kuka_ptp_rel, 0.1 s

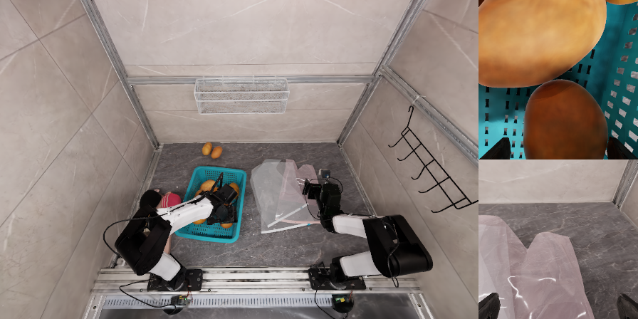R joints 7 82 18 45 14 2, 374 -300 122, 94 -13 -32, -12 -99 5, 92. L joints -38 87 47 -38 -3 -41, 230 127 49, 19 -11 -98, 3 -99 12, 76. Camera -128 60 879, 65 0 -76, -1 -100 -1

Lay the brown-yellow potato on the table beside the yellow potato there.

L: PTP_REL {A1 -0.01, A2 0.28, A3 -0.05, A4 0.37, A5 -0.04, A6 0.09}
L: GRIP(77.2)
